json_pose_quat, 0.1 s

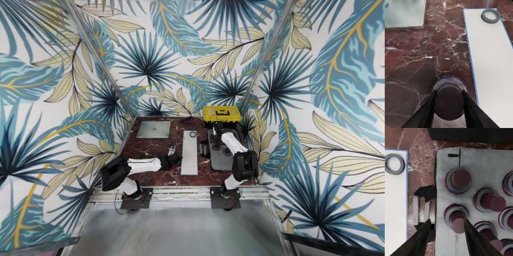R 364 -265 112, 36 0 -93, 3 -100 1, 58. L 255 76 48, 67 -3 -75, -4 -100 0, 44. Camera -110 -56 888, 62 -2 -79, -2 -100 2
{"right": {"position": [0.364, -0.265, 0.112], "rotation": [0.003, 0.983, 0.017, 0.182], "gripper": 0.058}, "left": {"position": [0.255, 0.076, 0.048], "rotation": [0.009, 0.934, -0.021, 0.356], "gripper": 0.044}}

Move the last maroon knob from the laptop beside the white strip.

{"right": {"position": [0.393, -0.231, 0.120], "rotation": [-0.005, 0.980, 0.030, 0.195]}, "left": {"position": [0.252, 0.087, 0.028], "rotation": [-0.011, 0.929, -0.011, 0.370], "gripper": 0.000}}
